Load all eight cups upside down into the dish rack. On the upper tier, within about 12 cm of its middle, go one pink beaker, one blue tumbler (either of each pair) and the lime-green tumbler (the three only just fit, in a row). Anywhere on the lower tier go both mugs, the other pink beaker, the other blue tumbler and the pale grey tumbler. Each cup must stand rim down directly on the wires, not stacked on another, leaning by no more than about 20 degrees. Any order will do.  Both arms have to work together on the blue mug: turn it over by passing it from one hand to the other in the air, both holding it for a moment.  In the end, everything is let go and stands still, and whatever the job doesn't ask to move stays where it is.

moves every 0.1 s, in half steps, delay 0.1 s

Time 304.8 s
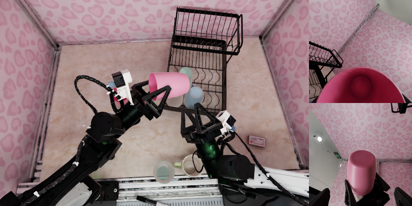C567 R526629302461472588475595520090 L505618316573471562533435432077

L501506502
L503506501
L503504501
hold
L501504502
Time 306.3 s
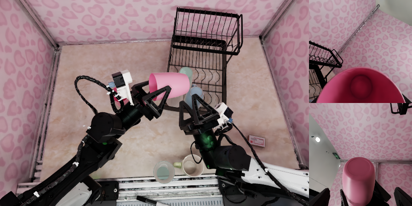C567 R524628310460473588475595518090 L505619316573472563533434432077

R478474532501496506500
R484472529501496506500
R487472527503498505500
R490472523503498505500
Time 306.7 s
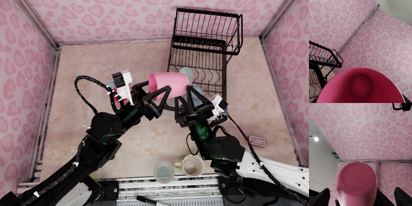C567 R521627315459473587475595517090 L505619316573472563533434432077

R491476518
R492476515
R495474516503500505500
R497474515503502505500
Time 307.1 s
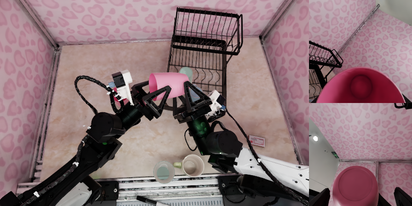C567 R519626317458474587475595517090 L505619316573472563533434432077

R497474515503502505500
R495474516503502505500
R497474515503502505500
R499476512503502505500
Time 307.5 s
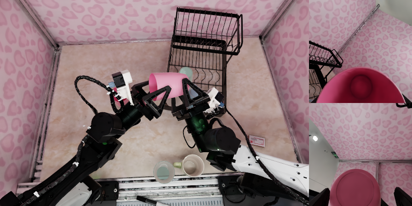C567 R518625319458474587475595517090 L505619316573472563533434432077

R504478507503502505500
R503478505501502506500
R505478504502502508500
R505482504503502505500
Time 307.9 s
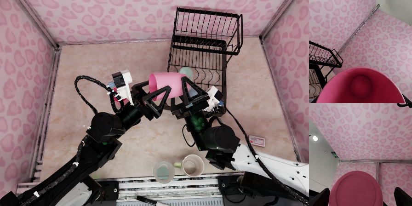C567 R517624320458473587474595517090 L505619316573472563533434432077

R505490504
R504494503
R502494499
R502494499
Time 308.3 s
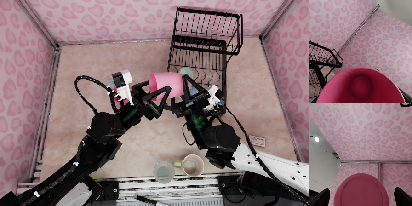C567 R518623320459472587474595518090 L505619316573472563533434432077

R502496499
hold
R500498500501500502460
R500500500500500500460
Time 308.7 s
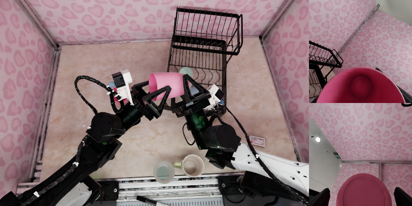C567 R518623320459472587473595518073 L505619316573472563533434432077

R500500500500500500460
R502498499500500500460
R502498499500500500460
R502498499500500500460
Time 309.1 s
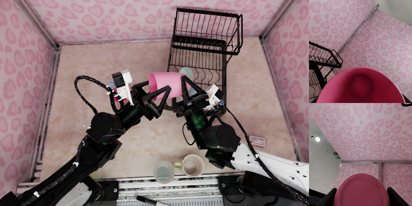C567 R518623320459472587473595518069 L505619316573472562533434432077

hold
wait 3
L500502500500500500514
L500502500500500500514
L500502500501500502513
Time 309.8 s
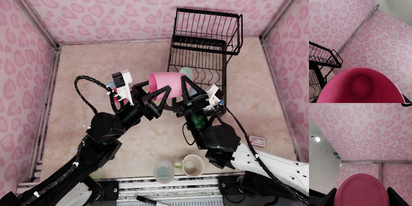C567 R518623320459472587473595518069 L505619316573472562533434432089

hold
hold
hold
R502496499 L491504491
L480508483
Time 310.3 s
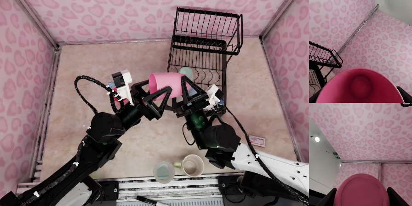C567 R518623320459472587473595518069 L505619316573472563533434432090

L467514472
L457516461
R502500504501500497490 L448516453
R505500509502502495490 L444522450501502502500
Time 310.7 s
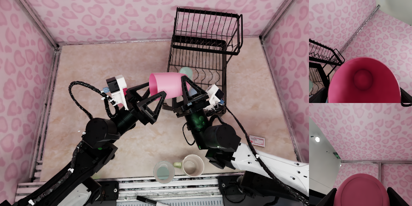C567 R518623320459472587473595518069 L499621312572472564534435432090

R513506529505504479490 L448528462497498508500
R520510546509504466490 L456532476494494514500
R525514557512504453490 L468536490491492521500
R521516557512500446490 L473548501486490525500
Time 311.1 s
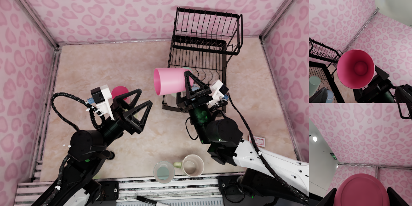C567 R523624328461475589485597521069 L491622307570473566539437433090

R514514552512496442490 L480558506484490529500
R509512552512494442490 L482560509485490531500
R502506551512492442490 L485562510485488532500
R498502553511492440490 L486560512486488534500
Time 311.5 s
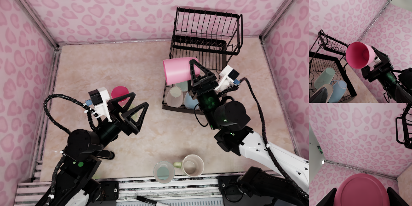C567 R529624338458480588510596526069 L488631309569488572551438441090

R489498556511490440490 L490562512486488534500
R482504561509490439490 L490562515487486536500
R482512564508490437490 L490562515486486539500
R484514565507488435490 L489564517486486539500
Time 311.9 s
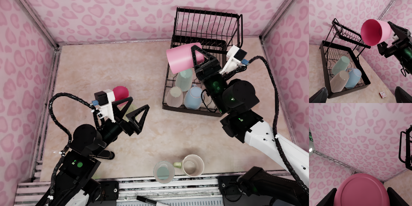C567 R531619347452486587533588533069 L486642311565507576565443450090

R491514564508488437490 L489564513485486540500
R495514564508488437490 L486564512486486539500
R500518561509488439490 L480560508487488541500
R504522559509486439490 L475556509487488541500
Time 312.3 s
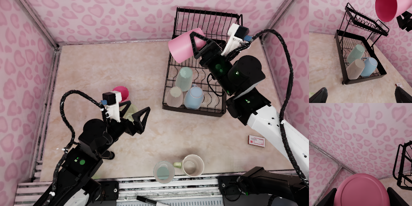C567 R532615356448493585553576539069 L485653312559525577576452457090

R510524558509486439490 L474554507486488541500
R512524557509486439490 L473554505486488541500
R514526553510484441490 L470556500484490542500
R517528550510484441490 L465558498484490542500
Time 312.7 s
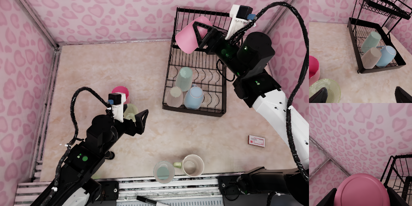C567 R537613367443503582571554546069 L481664313546545577588467466090

R524532546510484441490 L463556494481490542500
R529534541510484443490 L461554494479490542500
R532538535510484445490 L460548489480492540500
R528540528508484451490 L460540489481494537500
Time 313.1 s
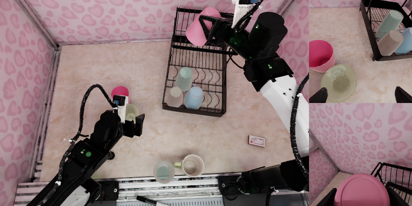C567 R543612372442511580578533552069 L477673312534560573594480472090

R523540522506486456490 L466532486485496531500
R516538518504486464490 L471524488486496525500
R513536516503488471490 L475518491488496520500
R511532517501490477490 L478512493490498516500
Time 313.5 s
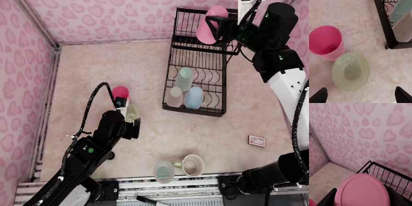C567 R548613375440519578580513558069 L472680310522572566597493475090

R508532516501492481490 L481508494491498514500
R508528516501494484490 L482506496493498513500
R508528516501494484490 L484504495493498513500
R511526517501494484490 L483504498495496512500
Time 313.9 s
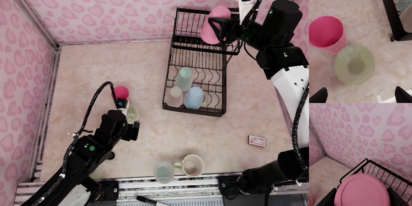C567 R550614375440523577580505560069 L471683309519576562597497474090

R507524517499496489490 L486500498496496509500
R501526515496496493490 L489496501498496505500
R496526514495496496490 L492490502
R496524514 L493488504
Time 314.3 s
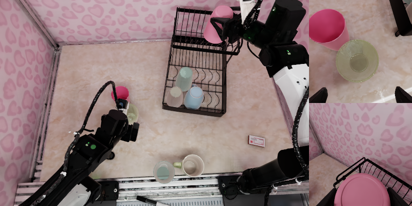C567 R552614376441524577579501561069 L470684308516578560597500475090

R496524514 L494488505
R497522515 L496488505
R498520513 L496490505
R499512507 L496494502
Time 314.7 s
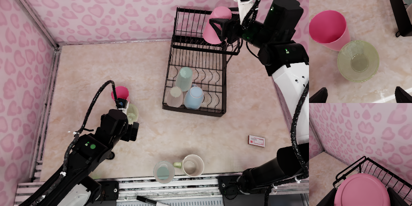C567 R551617377440526575578501562069 L469683308515578561597500476090

hold
R500496500
R500494500
R502494499
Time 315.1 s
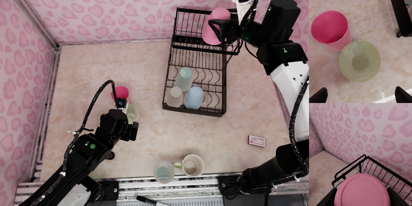C567 R551618378440527575578502562069 L469683308514578561597501476090

R502496499
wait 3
R487498514 L502500504
R475498529 L501502506
R462498547 L502506508
R455508560 L504510512
R442516566 L506516515
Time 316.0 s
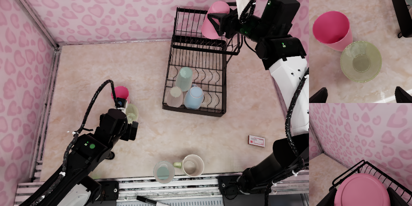C567 R548614384439524575577499563069 L468683309514578561597501477090

R441520569493504499490 L508522519
R457520552493506499490 L507522514
R459530551491506500490 L509530518
R456536555489506501490 L512538523
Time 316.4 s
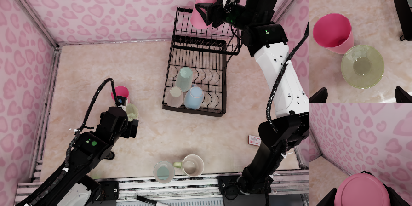C567 R540614392438523575577498564069 L468684311513577562598501478090

R458532554491506500490 L511542521
R461562543488506499490 L512550523497506499500
R469586532487506500490 L512554523497506499500
R479592525488506499490 L513558525497506499500
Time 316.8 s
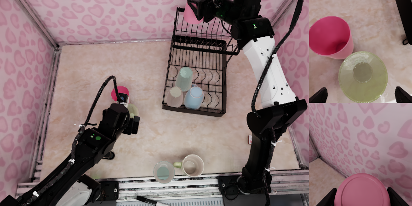C567 R534619400438524575577498564069 L469688316513577562598501479090

R482592521492506502490 L513556520498506501500
R487560514496504502490 L511540512
R487540509 L509534509
R487518505506504503490 L507532505
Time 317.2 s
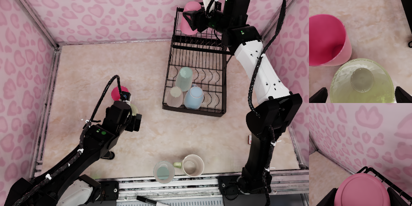C567 R533633402439529574577501563069 L471692320513577562598501478090

R488516502505504504490 L505534502
R487522498 L504536498496504500500
R486508496505504504490 L503536496496504500500
R488502495505504504490 L502536495494504501500
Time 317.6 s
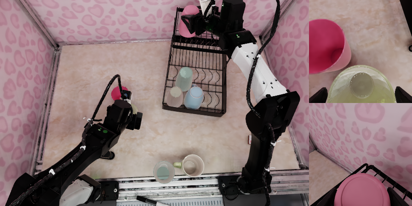C567 R532638403439529574577501563069 L471693322514576563598501478090

R490500494505504504490 L503536492494506501500
R493498495504504503490 L503534492494506501500
R497500495504506503490 L503532492494506501500
R498506496 L503534492494504501500
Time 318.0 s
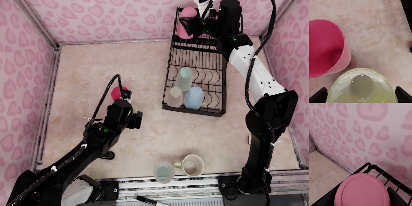C567 R531640403438527574577501564069 L471694323514576563598501478090

R498512496 L503536492494504501500
R498510496 L503532492494504501500
R501508497498506501490 L502530490494504501500
R504502500498506501490 L501528488494504501500
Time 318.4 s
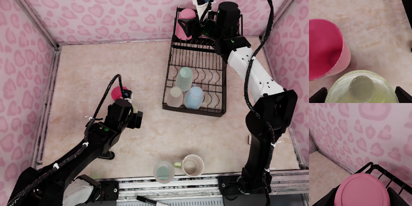C567 R530641403438526574576501564069 L471695323514576563598501478090

R506500499500506500490 L502528487496504500500
R504500498500506500490 L502528487494504501500
R504500498500506500490 L501526488494504501500
R504500498499506498490 L503516492
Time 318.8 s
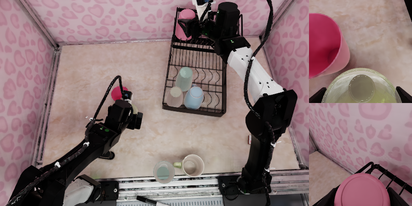C567 R529641403438526574577501564069 L471698322514578561597501477090

R507498501499506498490 L503506496
R507498501
R506498499
R504498498
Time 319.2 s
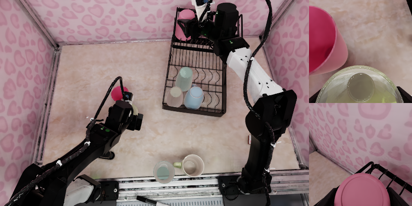C567 R529642403439526575578501563069 L472699322515578561597500476090

R503496496
R501496497
hold
hold
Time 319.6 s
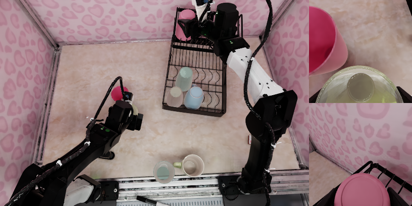C567 R530642403440527575578501562069 L472699322515578561597500476090

R499498498
R497496499501498502514 L499502498500500500460
R497496499501498502514 L498500501500500500460
R499496498501498502513 L499502498500500500460
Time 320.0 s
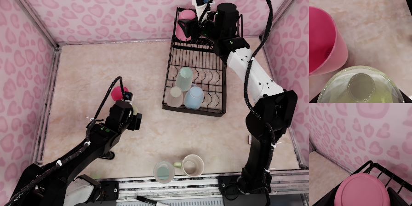C567 R530642403440527575578501562081 L472698322515578561597500476081

R497496499 L499502498500500500460
R497498499 L499500498500500500460
hold
R505484493 L499486498
R510468485 L500472500
R519448472 L501452497
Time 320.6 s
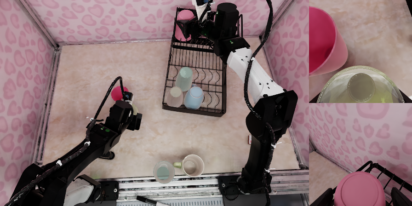C567 R530640402440526576579501562081 L471698322515578561597500476081

R523438463 L505430497
R520440447495500507500 L527424486510500493490
R513450434490502512500 L546426476518498486490
R506470434485502515500 L553442463519498485490
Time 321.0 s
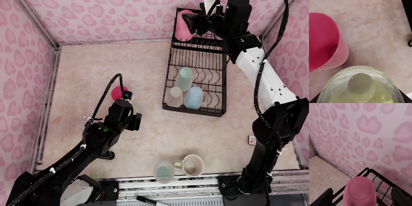C567 R534627395441522578580501561081 L474692319517577561596500474081

R500480432482502518500 L551460455518494479490
R499486430482504521500 L543470453517488477490
R497490425481504524500 L546466451521486471490
R492492446485502519500 L536460474522486473490
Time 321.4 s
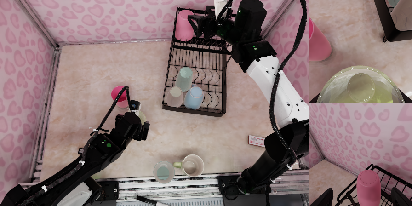C567 R537621383440522577580512559081 L483691308524573564595495470081

R491486444487504523500 L535450484523484466490
R493490438486506525500 L536446486522484459490
R492500434484506526500 L537444480521486458490
R489494427486508530500 L543434487520490451490
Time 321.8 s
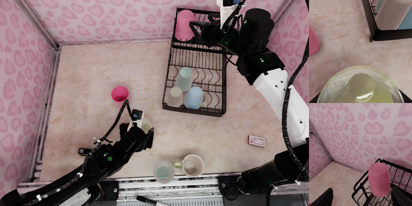C567 R537618373440520577580522557081 L488689303530566568595487471081

R488490425488508533500 L540422499518488448490
R490498438489508531500 L535424506516488453490
R488502439488510533500 L534412518514488450490
R488508439487512536500 L534402530513490448490
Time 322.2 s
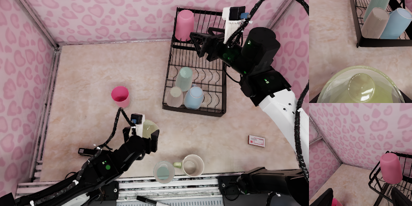C567 R536616358439514578576537553081 L494682300541555572591469472081

R487514446486510534500 L529406530513490452490
R491510444487510536500 L533392532515494447490
R496506441488510538500 L536378535515496442490
R495510448488510533500 L536378533516498444490
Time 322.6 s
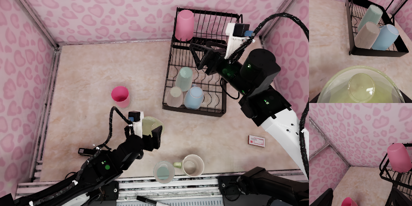C567 R534618346440509580571552547081 L496677303547547575586456474081

R497510443487508536500 L537368532517500442490
R498510440486510539500 L540366529518500439490
R498518449488508533500 L534376525516500444490
R501516445487508536500 L533370523515502442490
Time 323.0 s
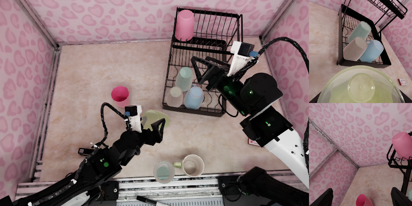C567 R534619333440503580561566543081 L500667306554535577576440473081

R505518445486508539500 L531366524514502441490
R503520453488508533500 L527376522512502446490
R505520450487506536500 L527368522515502442490
R507520444487506541500 L526360525516504440490
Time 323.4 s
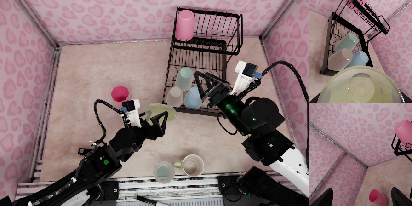C567 R535620323442495581549577540081 L503657309559523577563428472081

R505524457486506534500 L520372521515504447490
R506520456486504537500 L522360520515506442490
R508520455486504541500 L523352517516508440490
R504526464487502532500 L521370514513508448490
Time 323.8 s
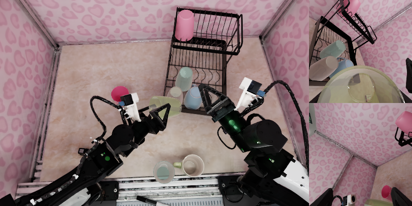C567 R536623313442488581533587536081 L506647313563509577548417471081

R502522470487502532500 L520370512513510448490
R501514477487502532500 L519376506512512451490
R497520472487500532500 L519378506513512452490
R497516481492500523500 L514392502513510459490
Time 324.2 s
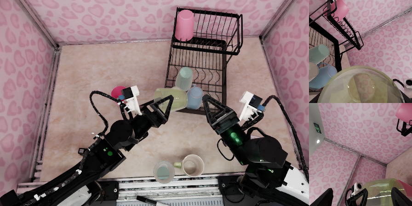C567 R536624306443482580517593533081 L509639315566498575533411469081

R496512488491502518500 L513398500513508464490
R495510491492502515500 L512406498512508467490
R492514489491498514500 L512408498512508467490
R491518491492498511500 L512412496511508469490
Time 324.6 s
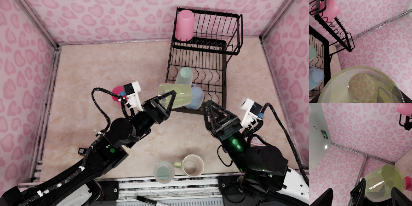C567 R536624303445477580506595531081 L511634316567492574524408468081

R490518494493498508500 L511414494512506471490
R487518493493498508500 L511412494512506471490
R486516491493498508500 L509414495513506473490
R486518491494498505500 L511416494513506473490
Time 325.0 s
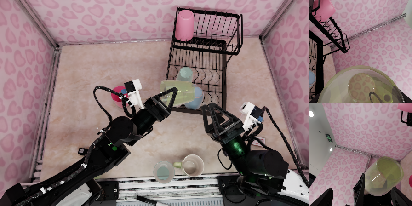C567 R537623301446474580498595530081 L512631317567487573518407468081

R486518496494500501500 L509424491512506476490
R489518501 L506428490511506478490
R488518504495500496500 L503432489510504481490
R488520502497500495500 L502434490511504483490
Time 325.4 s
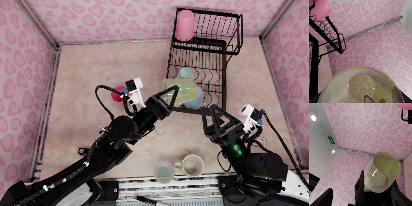C567 R537623300447473581495596529081 L513629317567485572515407467081

R486520503496500493500 L502436490511504483490
R486520503496500493500 L500436491511504483490
R486520503496498493500 L500442491510504485490
R488518502497498495500 L501462493507502492490
